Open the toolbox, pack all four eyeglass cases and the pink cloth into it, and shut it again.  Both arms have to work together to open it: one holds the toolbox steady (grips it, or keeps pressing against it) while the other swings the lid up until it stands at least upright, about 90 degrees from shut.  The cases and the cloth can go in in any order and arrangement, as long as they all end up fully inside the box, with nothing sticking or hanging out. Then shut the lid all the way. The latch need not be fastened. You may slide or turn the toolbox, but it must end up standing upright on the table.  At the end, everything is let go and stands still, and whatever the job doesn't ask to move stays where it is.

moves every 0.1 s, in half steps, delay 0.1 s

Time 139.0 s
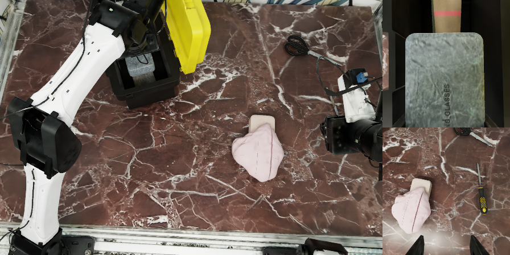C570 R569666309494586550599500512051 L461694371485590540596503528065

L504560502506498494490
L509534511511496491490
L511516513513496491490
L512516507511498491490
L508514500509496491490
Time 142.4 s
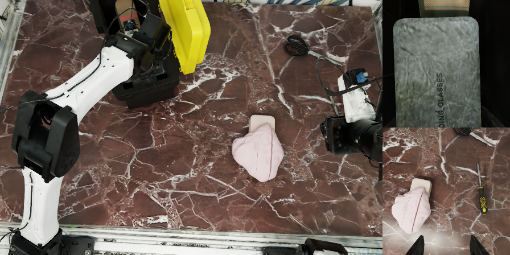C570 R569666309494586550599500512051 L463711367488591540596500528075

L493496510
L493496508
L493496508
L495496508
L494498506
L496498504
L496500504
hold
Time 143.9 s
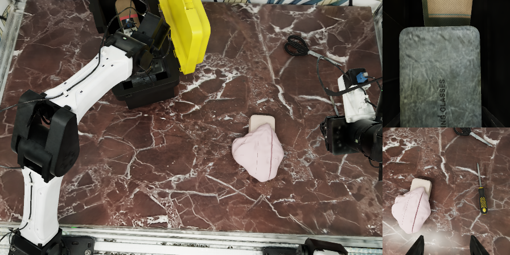C570 R570666309494586550599500511051 L463709369487590542596500529075

R512498505500498498500 L495402512
R510496505 L492396504
R510494505500494500500 L492398495496504504500
R512490507500494500500 L500408470494510504500
R510490507500492500500 L509414449492516502500
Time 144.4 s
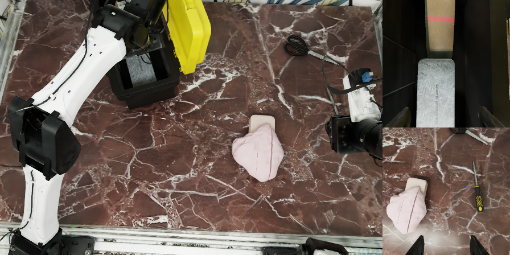C570 R573666310496587549599499510051 L464686374490587549596495529075

R508492505500492500500 L533406424494526502500
R508492503500492500500 L554380406500534500500
R508492503500492502500 L581368381502542496500
R508492503500492502500 L592360366503544492500
R508492503500494502500 L593392356500540492488
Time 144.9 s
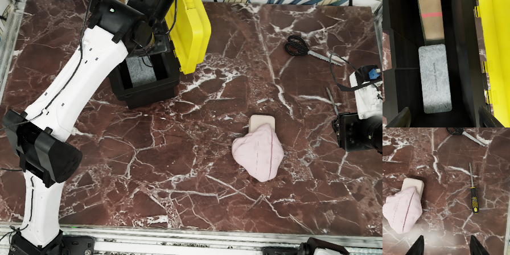C570 R576665311495587549599498512051 L473672360495588548599498513075

R506492504500492502500 L593428352494536494488
R506492504500492502500 L595476354488530499493
R506494504500492502500 L599506358484526501500
R504494502498494502500 L598532368486518503500
R504494502498494502500 L597546380490512503500
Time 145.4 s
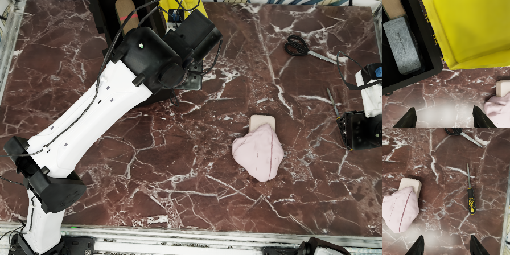C570 R579665311495587549599498513052 L495666334506589545599498490063

R504494502500494502500 L600566396496506504500
R506494502500494502500 L607578411502502506500
R504494502500494502500 L616590427510502503500
R504494504500494502500 L618592435516500503500
R502494504500494502500 L621582444526500494500
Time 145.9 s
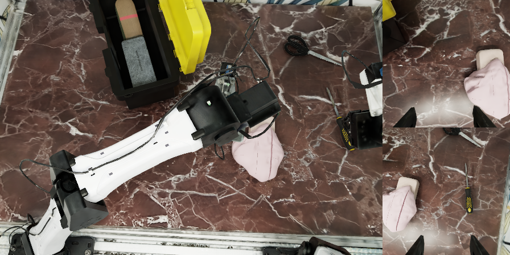C570 R581665312495587548599498514052 L517683315505590544598504481063

R502494502500494502500 L623572452531500490500
R502494502500494502500 L616554465537498484500
R502494502500494502500 L607540475537496482500
R500494502500494504500 L576528493535490482500
R500496502500494504500 L552518505531484482500
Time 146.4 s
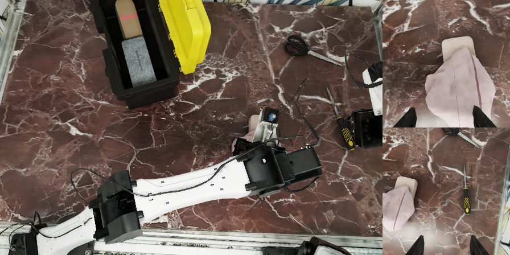C570 R582664312495587548599497516052 L538699306509580559598504479063

R498496502 L527504508523486487500
R496496502 L516492505515490489500
R494496502 L508486503510494493500
R496494500 L506488500506496496500
R496494500 L504490498
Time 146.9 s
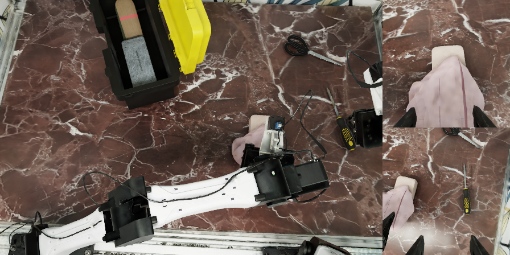C570 R582664312494587548599498517052 L541701308509574566599501485063

R496496500 L504494496
L502498494
L502500494
L500502492
L498502494
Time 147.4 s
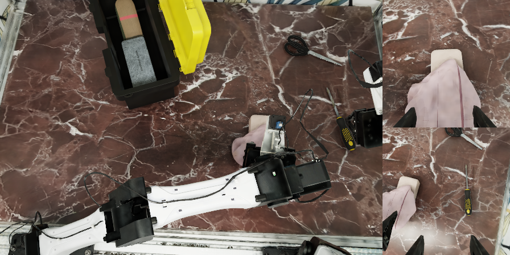C570 R582664312492587548598499518052 L541700308509573568599500486063

hold
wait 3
L503524510500496500500
L505548518502494500500
L507560524502492500500
L508562526502494498500
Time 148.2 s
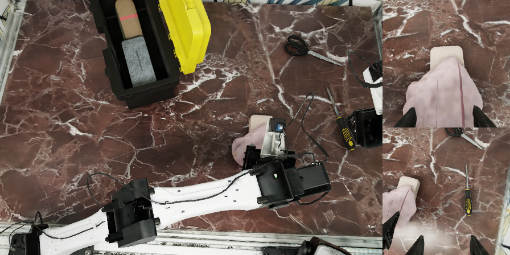C570 R582664312492587548598499518052 L542705307508573568599502487063

L505550524
L504536526502496494500
L502522526502496496500
L501514522
L499510516500498498494
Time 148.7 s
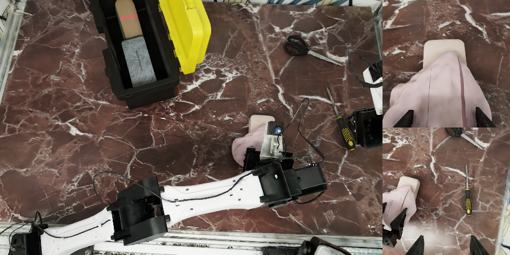C570 R582664312492587548598499518052 L543711309507573568599501489063

L499508512500498498494
L499504512500498498488
L499504512500498500488
L497504512500498500488
L498504508500500500488
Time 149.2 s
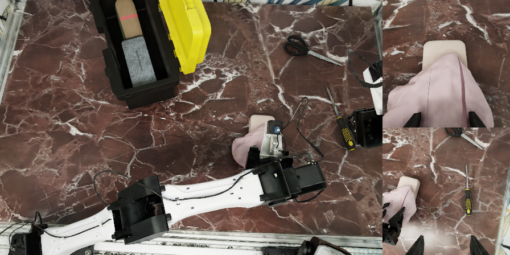C570 R582664312492587548598499518052 L543712311507573568599500490041

L500500504500500500488
L502500500500502500488
L500500496500502500488
L500500496500502500488
L500500496500502502488
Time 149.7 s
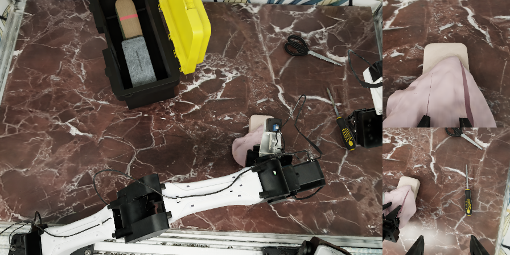C570 R582664312492587548598499518052 L543713311507572569599500490027

L498496496498502502494
L500496496498502500494
L500496496498500500494
L500496496498500500504
L500496496
L500496496
L502496498
L502496498
L500496498
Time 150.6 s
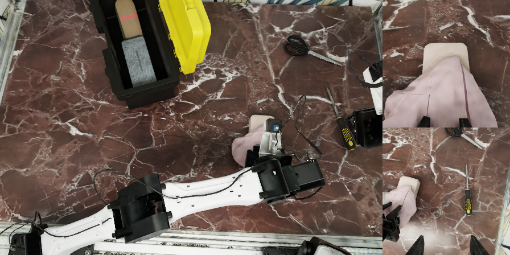C570 R582664312492587548598499518052 L543713311507572569599500490027

hold
L500502498498500500504
L500500498498500500504
hold
hold
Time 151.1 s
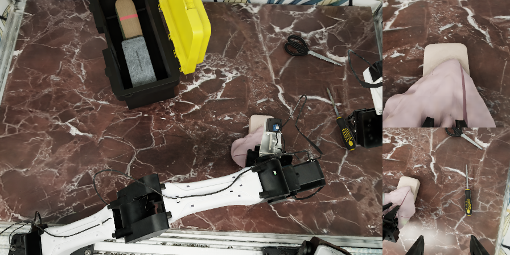C570 R582664312492587548598499518052 L543712311507573568599500490020

L502502500500500500504
hold
hold
hold
L502484502
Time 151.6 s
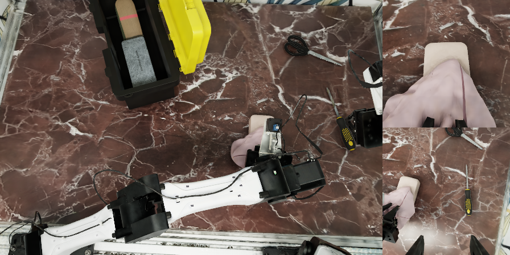C570 R582664312492587548598499518052 L543712311507573568599500489020

L502466502
L496442500504500500500
L488430501508498503500
L458420501513492509500
L432402504519486511500
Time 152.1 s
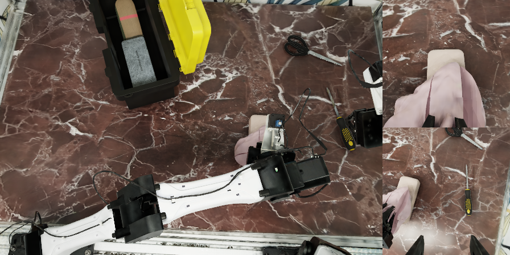C570 R582664312492587548598499518052 L542703311507573568599500490019

L393394519511476513500
L368376532503470510500
L351368547495470508500
L333378560487470513500
L326398565481476517500
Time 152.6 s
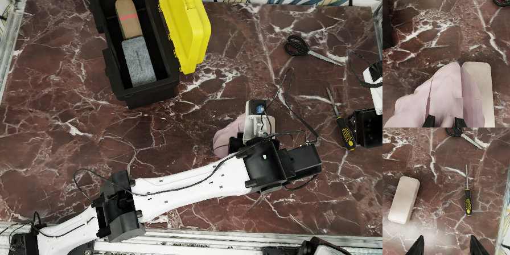C570 R582664312492587548598499518052 L522685316492574567600507504019

L331416555477484521500
L337428546477496523500
L342430544477504523500
L349440557481512521500
L358446571487518515500
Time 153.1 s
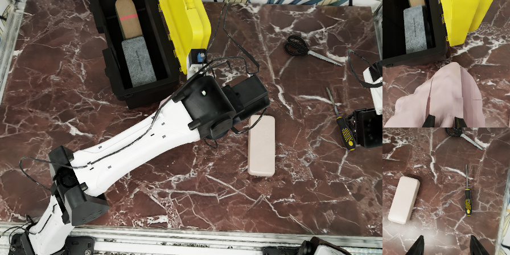C570 R582664312492587548598499518052 L490671329478581555597519512019

L381470592497522508500
L409486610508526498500
L444504630521528487500
L469514642531530480500
L491516647538532472500
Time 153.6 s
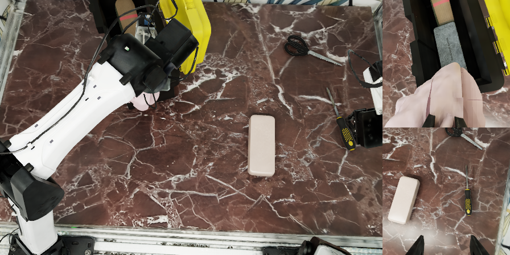C570 R582664312492587548598499518052 L466674348479582553597522505019

L503512646546532465500
L512506630544540463500
L517498613542546463500
L525480581534546470500
L529468552529544476500
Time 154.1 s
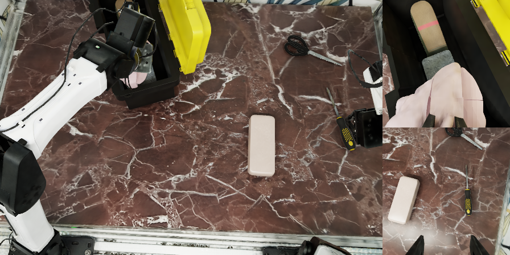C570 R582664312492587548598499518052 L461688368502578562599506489019

L532454532525534482500
L525450520521524487500
L515450515519514491500
L505454514518508493500
L501456514518504493500
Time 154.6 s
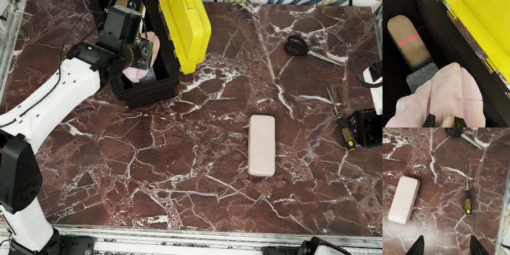C570 R582664312492587548598499518052 L465687370515575564597501476019

L499458514518502493500
L499462512516500495500
L501474510512500497500
L500490506
hold
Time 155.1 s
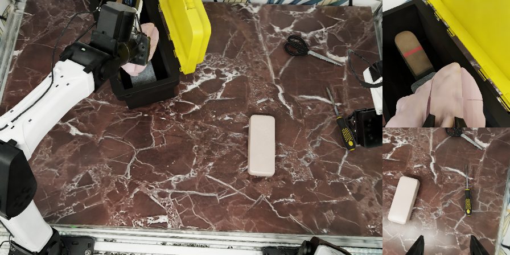C570 R582664312492587548598499518052 L465681372518569570597500475019

L500508498
L500506498
L500504500
L500504500
L500504500
L500504500
L500504500
L500504500
L500504500
L500532500496500500500
L502558500494500500500
L502580500492500500500
L502590502492500500500
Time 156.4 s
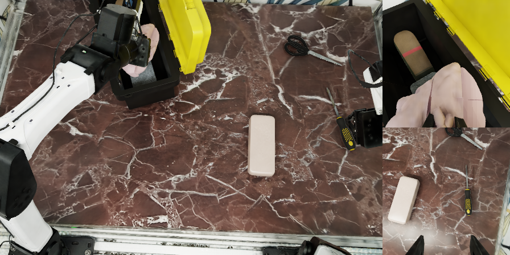C570 R582664312492587548598499518052 L465687371517571568597501475019

L504582500494498500500
L506566498
L508540500
L508524502
L508520502498500498540
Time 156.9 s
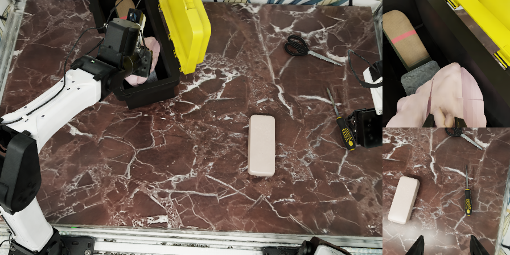C570 R582664312492587548598499518052 L465695371517572568597501475019

L506522500496500498540
L506522498496500498523
L506522498
L506520498
L504518498
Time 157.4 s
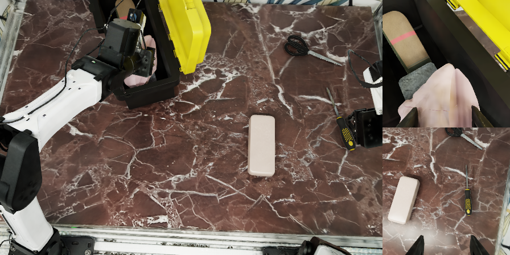C570 R582664312492587548598499518052 L465696371517572567597501475058

L502512498
L500504498
hold
hold
hold
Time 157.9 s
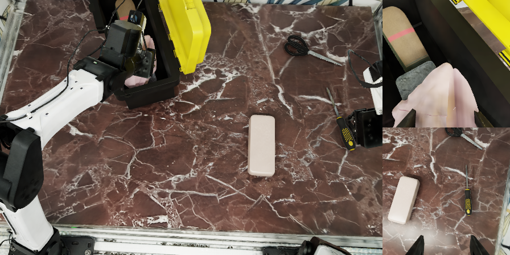C570 R582664312492587548598499518052 L465697371517572567597500475058

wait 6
L498476500
L496452504502500500500
L496422504504500500500
L500390508510502499500
L502384508512520499500
L502390502512536501500
L497402486510558505500
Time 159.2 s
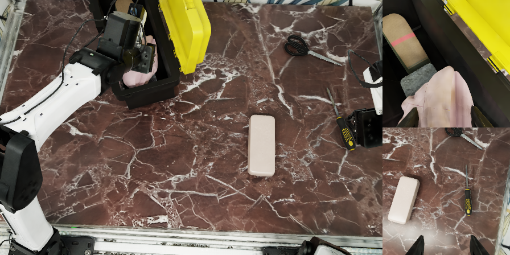C570 R582664312492587548598499518052 L466689371521574564595500469058

L496410474508572507500
L505414452507584510500
L516410433508592507500
L532416406506596506500
L543422387502596504500
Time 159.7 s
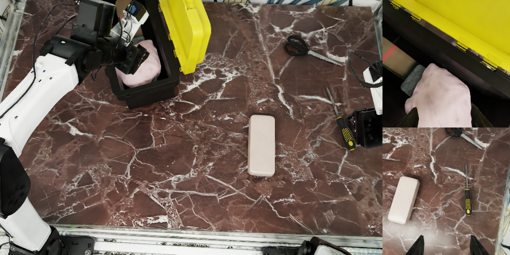C570 R582664312492587548598499518052 L465682362542577547572503431058

L566436370494592502500
L587448358490586501500
L613468357484572503536
L630484362482560505536
L633502386485538511519
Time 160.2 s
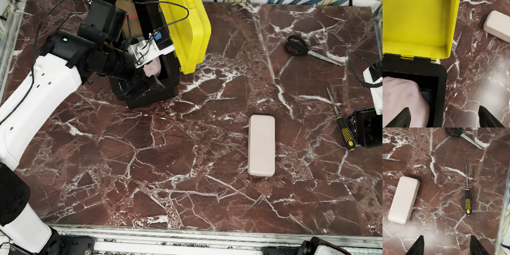C570 R582664312492587548598499518052 L482677338556582516532497405093

L633524410485520515500
L630544428489498521500
L627550444495482524500
L625548454505464524500
L628546466513450521500
